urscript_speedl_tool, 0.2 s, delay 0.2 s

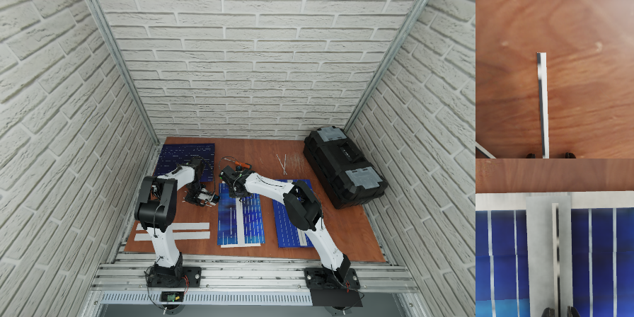R 13 851 486, 1 93 37, 100 -3 4, 11. L -193 862 440, -1 100 -3, -29 -4 -96, 21. Camera 878, 0 77 64, 100 0 0

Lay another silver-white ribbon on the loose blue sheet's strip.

speedl(in_tool([0.003, 0.001, 0.000, 0.00, 0.00, 0.00]), a=5) # right
rq_move(225) # right
speedl(in_tool([-0.002, 0.001, 0.001, 0.00, 0.00, 0.00]), a=5) # left
rq_move(200) # left
